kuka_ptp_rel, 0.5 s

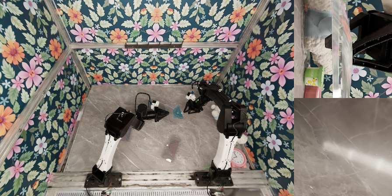R joints 1 120 99 -73 -30 -6, 388 -217 112, -7 50 -86, 8 -86 -51, 41. L joints -32 131 63 68 52 -91, 373 -76 119, 12 -99 -2, 3 -2 100, 8. Camera -117 62 902, 62 0 -78, -1 -100 -1

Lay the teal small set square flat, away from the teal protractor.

R: PTP_REL {A1 -1.55, A2 0.33, A3 0.28, A4 -0.64, A5 -0.02, A6 -1.68}
R: GRIP(40.5)
L: GRIP(3.4)
